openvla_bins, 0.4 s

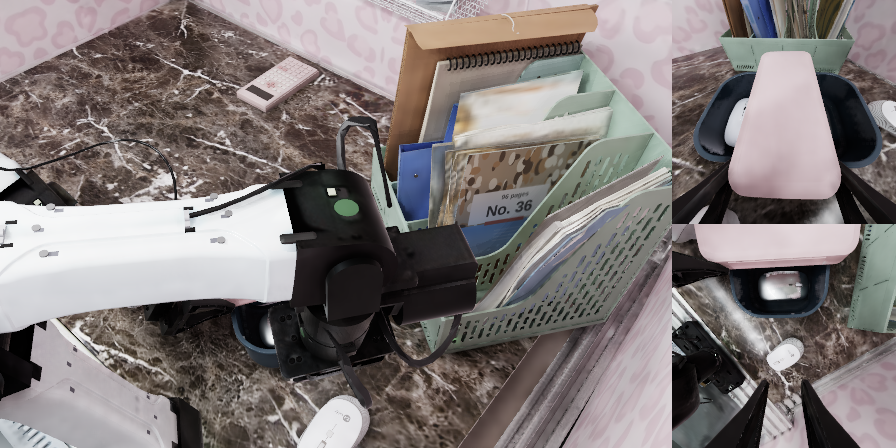R -9 132 583, -7 45 89, 96 -20 17, 31. L -155 70 746, 80 13 58, 32 73 -61, 89. Camera 691, 1 -66 -75

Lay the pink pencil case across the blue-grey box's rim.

128 128 128 128 128 128 203 128 127 128 128 128 128 255
